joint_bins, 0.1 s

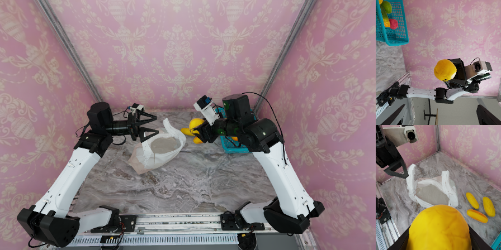R joints 31 79 111 -67 -19 -9, 260 -87 419, 49 68 -55, 78 -62 -8, 59. L joints -14 73 77 -15 68 -78, 269 79 415, 14 -99 -7, -3 -8 100, 83. Camera -110 -45 880, 63 -1 -77, -1 -100 0

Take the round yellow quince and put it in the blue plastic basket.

121 130 127 124 128 126 146 129 126 127 128 126 127 230
